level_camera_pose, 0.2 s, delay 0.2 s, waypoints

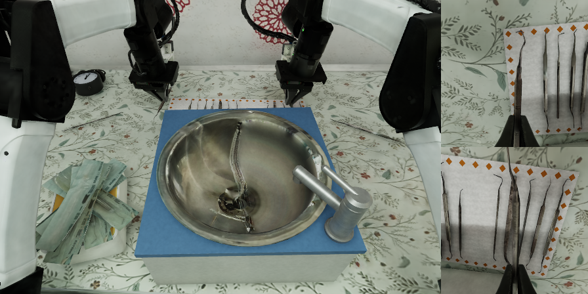R 165 397 546, -9 99 13, 99 8 7, 6. L -152 400 568, 5 97 22, 99 -2 -16, 5. Camera 486, -1 72 70, 100 2 0
R541599386491599513599508507006 L462600392505597522599498484005

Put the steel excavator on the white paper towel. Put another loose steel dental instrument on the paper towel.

R528602385494599514600506501000 L468604394502597524599500490000
